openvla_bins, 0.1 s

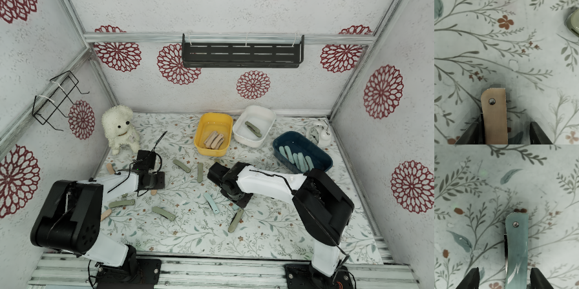R 84 203 812, 17 40 90, 80 48 -36, 49. L -256 157 880, -1 21 98, 100 -5 2, 46. Camera 792, -1 -63 -77

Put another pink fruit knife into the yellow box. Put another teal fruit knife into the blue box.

128 129 130 128 128 128 130 128 129 129 128 128 128 124
